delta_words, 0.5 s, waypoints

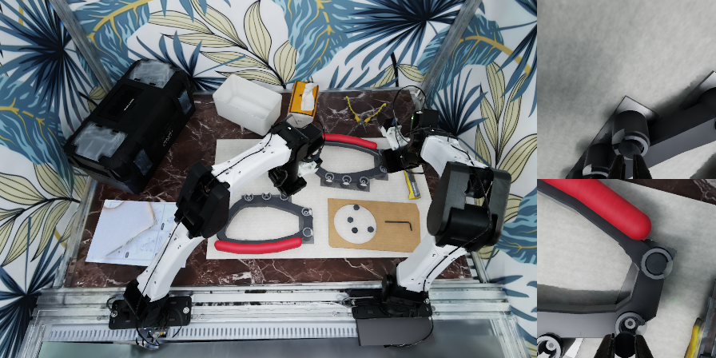R 354 813 516, -13 92 38, 96 2 29, 17. L 44 825 427, -1 100 -2, 56 -1 -83, 9. Camera 887, -1 87 49, 100 1 0

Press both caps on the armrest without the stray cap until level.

R right 3 down 11 away 2 tipaway 0 close 15 L right 1 down 9 near 2 tipaway 0 close 9
